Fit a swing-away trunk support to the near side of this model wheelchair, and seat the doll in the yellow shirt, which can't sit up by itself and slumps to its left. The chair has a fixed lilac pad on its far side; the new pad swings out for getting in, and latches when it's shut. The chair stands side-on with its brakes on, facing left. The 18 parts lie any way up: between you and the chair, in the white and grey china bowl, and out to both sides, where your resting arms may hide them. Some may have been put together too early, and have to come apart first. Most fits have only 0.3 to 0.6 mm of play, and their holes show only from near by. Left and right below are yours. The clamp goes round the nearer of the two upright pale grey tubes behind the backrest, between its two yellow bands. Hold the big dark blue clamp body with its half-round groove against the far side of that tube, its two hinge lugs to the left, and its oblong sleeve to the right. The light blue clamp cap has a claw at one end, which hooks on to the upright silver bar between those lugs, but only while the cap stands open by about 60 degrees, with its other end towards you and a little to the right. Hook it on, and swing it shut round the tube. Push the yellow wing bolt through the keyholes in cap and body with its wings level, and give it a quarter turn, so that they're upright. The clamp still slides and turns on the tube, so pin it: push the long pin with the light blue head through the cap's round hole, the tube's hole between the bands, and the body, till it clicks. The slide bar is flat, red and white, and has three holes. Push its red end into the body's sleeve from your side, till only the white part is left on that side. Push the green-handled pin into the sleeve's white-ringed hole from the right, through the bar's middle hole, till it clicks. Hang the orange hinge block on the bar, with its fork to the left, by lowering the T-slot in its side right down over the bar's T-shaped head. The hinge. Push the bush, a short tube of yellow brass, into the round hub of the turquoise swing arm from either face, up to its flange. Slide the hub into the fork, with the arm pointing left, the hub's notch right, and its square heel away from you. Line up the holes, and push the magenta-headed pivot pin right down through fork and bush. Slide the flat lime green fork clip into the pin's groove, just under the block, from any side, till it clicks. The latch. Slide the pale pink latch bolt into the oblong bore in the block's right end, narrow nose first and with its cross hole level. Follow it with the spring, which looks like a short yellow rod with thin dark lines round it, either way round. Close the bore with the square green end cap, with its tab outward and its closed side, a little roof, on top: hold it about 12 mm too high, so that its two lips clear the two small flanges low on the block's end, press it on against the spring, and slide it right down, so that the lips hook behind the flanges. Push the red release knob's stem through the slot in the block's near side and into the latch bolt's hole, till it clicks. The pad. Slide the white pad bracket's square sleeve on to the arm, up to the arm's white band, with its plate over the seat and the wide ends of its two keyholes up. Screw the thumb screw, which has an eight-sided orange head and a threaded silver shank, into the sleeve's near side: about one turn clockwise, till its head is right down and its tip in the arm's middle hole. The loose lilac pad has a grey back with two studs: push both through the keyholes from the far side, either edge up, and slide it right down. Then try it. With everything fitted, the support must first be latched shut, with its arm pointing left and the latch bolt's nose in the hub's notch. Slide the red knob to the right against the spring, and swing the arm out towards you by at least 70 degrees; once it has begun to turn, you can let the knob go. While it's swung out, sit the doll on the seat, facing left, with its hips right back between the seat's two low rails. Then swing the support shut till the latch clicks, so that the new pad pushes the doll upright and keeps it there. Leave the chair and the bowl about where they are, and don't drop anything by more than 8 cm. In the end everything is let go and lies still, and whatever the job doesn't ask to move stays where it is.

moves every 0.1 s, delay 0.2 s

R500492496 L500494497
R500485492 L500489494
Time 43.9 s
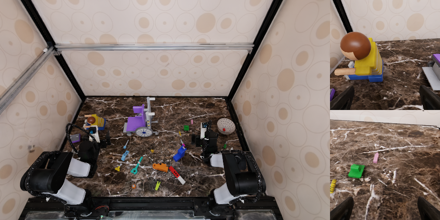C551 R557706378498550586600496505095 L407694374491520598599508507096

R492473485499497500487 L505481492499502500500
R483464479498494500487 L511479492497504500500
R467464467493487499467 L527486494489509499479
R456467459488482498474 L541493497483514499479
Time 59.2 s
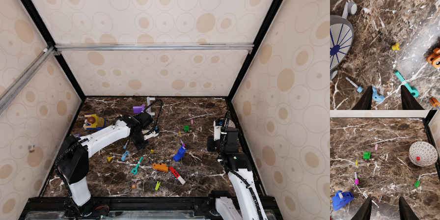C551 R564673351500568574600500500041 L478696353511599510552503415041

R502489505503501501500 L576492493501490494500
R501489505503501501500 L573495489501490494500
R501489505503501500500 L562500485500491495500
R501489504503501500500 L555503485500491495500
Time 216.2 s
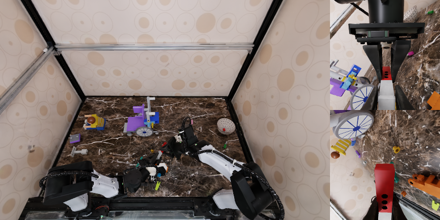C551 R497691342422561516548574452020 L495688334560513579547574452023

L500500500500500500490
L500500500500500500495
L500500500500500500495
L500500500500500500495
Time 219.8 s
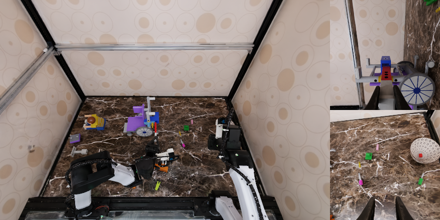C551 R564671352498569573600505498031 L491683357521503598498600498020

R505497504504502497500 L503498499
R505498503504502498500 L503498499
R504498502503503498500 L502499499
R503498502503502499500
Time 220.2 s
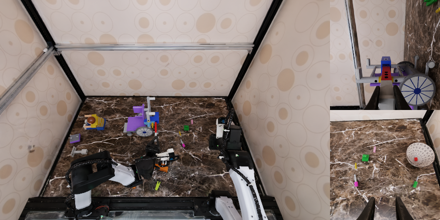C551 R564670352499567574600502499031 L492683357522502598498600498020

R502498502
R501499501
hold
hold
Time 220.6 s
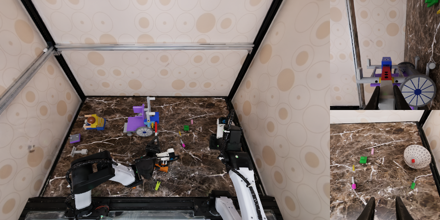C551 R565670353502565576600500497031 L492683357522502598499600499020

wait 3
L501501501499500501500
L501501503499501502500
L501501504
L501502504
L500501506
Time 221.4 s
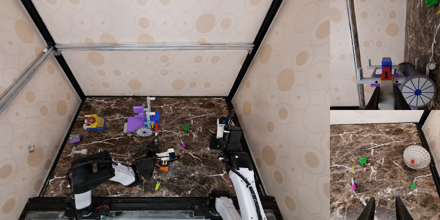C551 R566670353502565576600500497031 L492683357523502597499600499020

L499501507
L498502506
L498503504
L498503503
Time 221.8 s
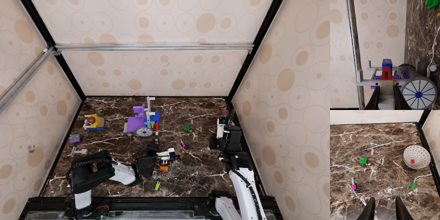C551 R566670353502565576600500497031 L493682358524502597499600499020

L498503503
L498503503
L498503502
L499501501
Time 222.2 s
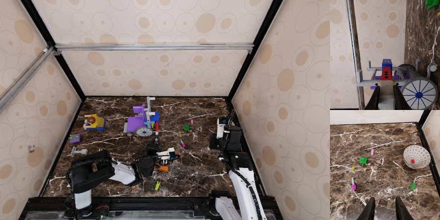C551 R566670353502565576600500497031 L493683359524502597498600498020

hold
hold
hold
hold
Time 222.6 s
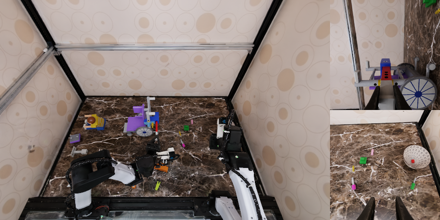C551 R566670353502565576600500497031 L492684359523503597497600497020

L499499500
L498499501
L499499501
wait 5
L501499500501498500500
L503499500
L502499502
L501500502
L500500502
L500500503
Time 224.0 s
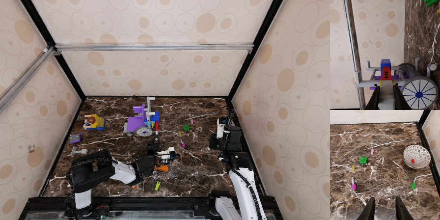C551 R566670353502565576600500497031 L493683359523503597496600498020

L500500503
L500500504
L499500504
L500500503
L500500503
L500500504
L499500503
L500500503
L500500503
L500500503
L500500500
L501500498
L502500495500501500500
L503500494
L503500494
L502500495
L501500495
L502500495
L501500496
L501500496
L500501497
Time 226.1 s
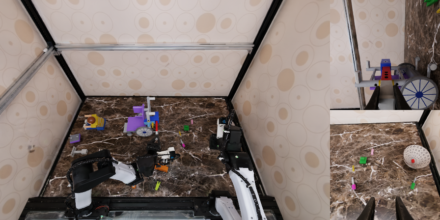C551 R566670353502565576600500497031 L493683359522503597496600498020

hold
hold
hold
hold
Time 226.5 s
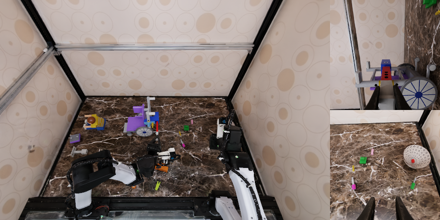C551 R566670353502565576600500497031 L493683359523503597496600498020

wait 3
L500498500500499499500
L499498500501497498500
L498498503501497498500
L497498506501497498500
L497500506
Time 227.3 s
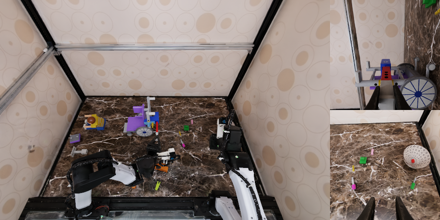C551 R566670353502565576600500497031 L493683358523502597497600499020

L499501505
L499502505
L499502505
L499502505
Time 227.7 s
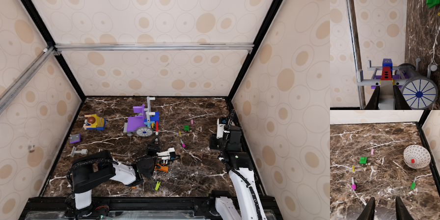C551 R566670353502565576600500497031 L493683358523501597498600499020

L499502505
L499502505
L499502504
L499501502
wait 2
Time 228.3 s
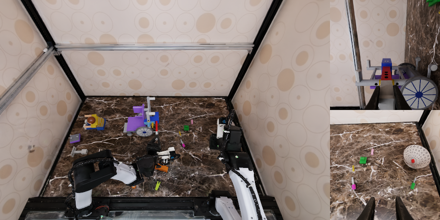C551 R566670353502565576600500497031 L493683359521501598498600499020

hold
L500500501
L500501501500500501500
hold
L500501501
L500501502
L500501502
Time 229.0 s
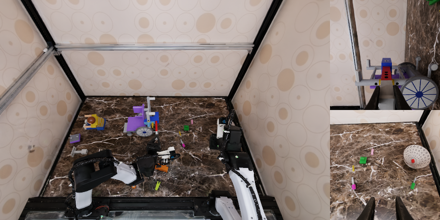C551 R566670353502565576600500497031 L492683360521501598498600499020

L500501502
L500501502
L500501502
hold
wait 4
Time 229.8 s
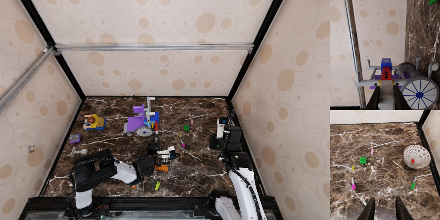C551 R566670353502565576600500497031 L492683360521501598497600499020

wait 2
L500500503
L500500506
L500500508
L500500508
L500500508
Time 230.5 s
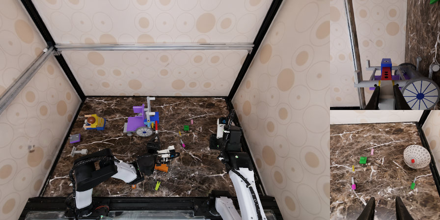C551 R566670353502565576600500497031 L492683362521501598498600499020

L500500508
L500501508
L500501508
L499501508
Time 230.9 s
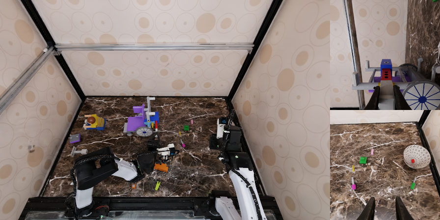C551 R566670353502565576600500497031 L492683364521501598498600499020

L500500509
L499501509
L500501509
L500501508
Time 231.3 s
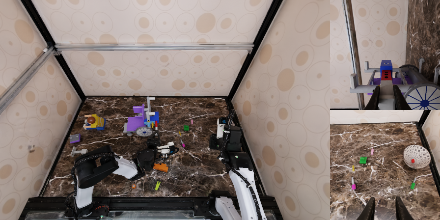C551 R566670353502565576600500497031 L492683367521501598498600499020

L500501509
L499501509
L499501508
L500501508
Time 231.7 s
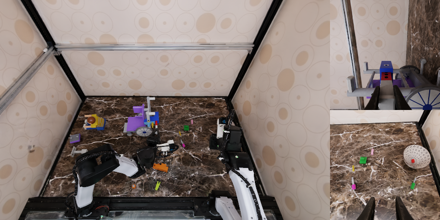C551 R566670353502565576600500497031 L492683370521501598498600499020

L499501509
L499501510
L499501509
L500501508
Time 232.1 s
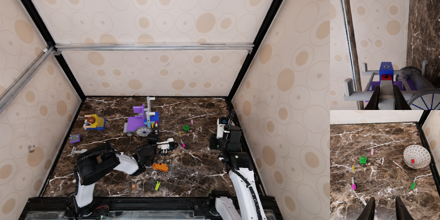C551 R566670353502565576600500497031 L492683373521501598498600499020

L500501508
L499501509
L499501509
L500502506
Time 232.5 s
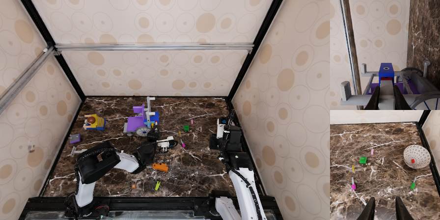C551 R566670353502565576600500497031 L492683375521501598498600499020

L500502503
L500502501
hold
hold
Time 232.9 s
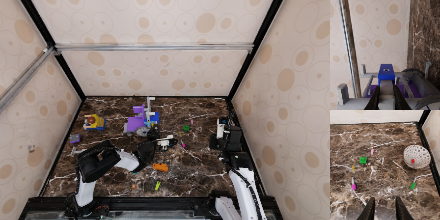C551 R566670353502565576600500497031 L491683377521501598498600499020

L500501501499499501514
L500501501499499501508
hold
L499503499
L499503498
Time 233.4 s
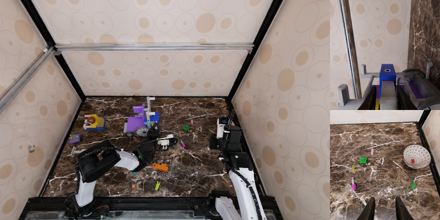C551 R566670353502565576600500497031 L491683378520501598498600499028

L500502498
L500502498
hold
hold
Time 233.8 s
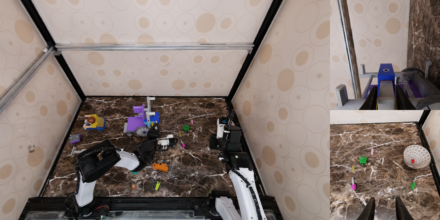C551 R566670353502565576600500497031 L491684378520502598497600498028

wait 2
R505509507501503499500 L497500486
R511519514502506499500 L495500473
R519534521504511499500 L477493466496497490500
R526541527507515498500 L462487465491493481500
R533546525511519498495 L439482480486487470500
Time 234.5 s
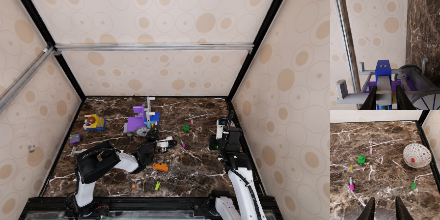C551 R567674354504566575600500495031 L490685373519503598497600497028

R537545522515521497495 L426479495483482462500
R539537513519522496500 L418485511481480460500
R538531507521523496500 L414497521478480463500
R535519499522522496500 L416508517476483465500
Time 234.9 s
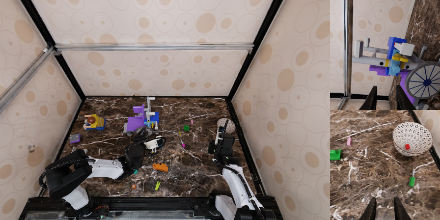C551 R576701356519567572597497476027 L468674368507510599532594488028

R533511494523521496500 L421514511474486466500
R529499497522518496500 L426510498475487462500
R525494501519514496500 L429505489476487459500
R520486512517509497500 L437504475478487458500
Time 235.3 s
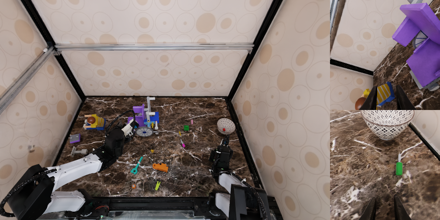C551 R584715349535560572591497458027 L437672374489530595565574484028

R516485518514506497500 L444506465478486457500
R512486518512504498500 L459508458480488459500
R509488517509502498500 L469508455482488461500
R508486514508502498500 L482508457485490466500
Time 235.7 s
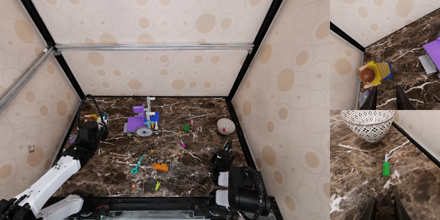C551 R589716351541554574588499452027 L412669367485548586592540493028

R506486513507502499500 L490505460488491470500
R504488510506501499500 L497503468491494476500
R504490508505501499500 L500501474493495480500
R503492507505501499500 L504499484496498486500
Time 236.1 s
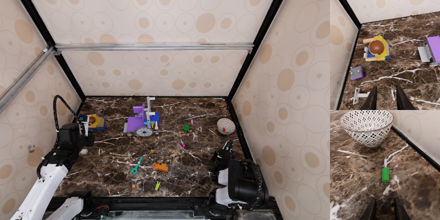C551 R590715352542551575587500451027 L405670357489560579599514503028

R503493507504501499500 L506497491498500491500
R503494506503501500500 L506495496500502495500
R502495504 L504493499501502497500
R502497502 L503492500502501498500
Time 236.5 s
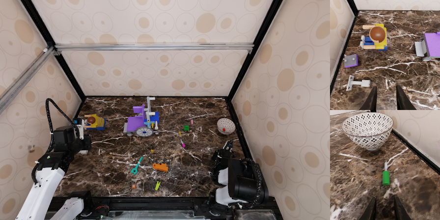C551 R590714354542549576587500451027 L404672352493566575600502507028

L502491500502501498500
L502492500
L501494500
L501498500
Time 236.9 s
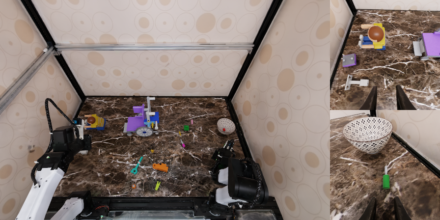C551 R591713354543548577587501451027 L405671352495566575600500507028

hold
hold
hold
R504504507
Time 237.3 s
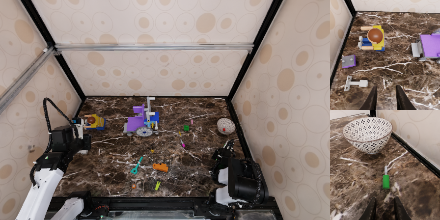C551 R591713354543548577587501450027 L405670352496565576600500506028

R508507513498499500500
R507506514
R505503515500497500500
R503503513500496499500
R503506512498496499500
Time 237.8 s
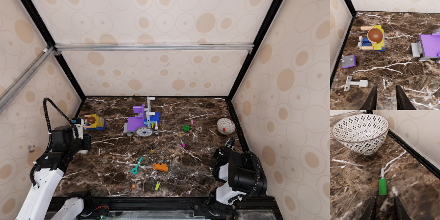C551 R594715357544549575586502448027 L405670352496565576600500506028

R502505511498496499500
R501503510499496499500
R500506507499496499500
R499509506498496500500
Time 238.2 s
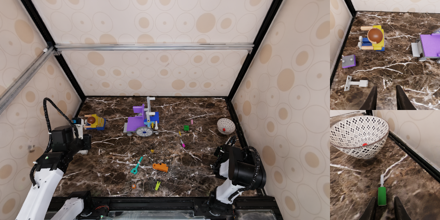C551 R596715360544549575586502449027 L405670352496565576600500506028

R500509507498496499500
R499505507499497499500
R499503505500497499500
R498502503500497499500
